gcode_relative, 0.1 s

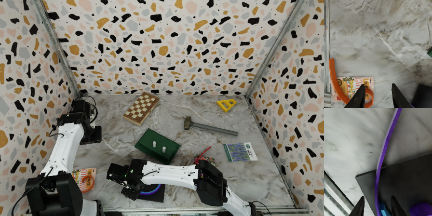R 118 162 40, 6 11 -99, 90 -44 1, 39. L 299 349 162, 28 4 -96, 15 -99 0, 38. Camera -125 75 882, 65 -4 -76, -1 -100 4

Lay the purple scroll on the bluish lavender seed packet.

T1 G91 G1 X0.0 Y-0.8 Z-2.0 A0.0 B0.0 C0.0 S38.4
T2 G91 G1 X0.0 Y0.0 Z0.0 A0.0 B0.0 C0.0 S37.5
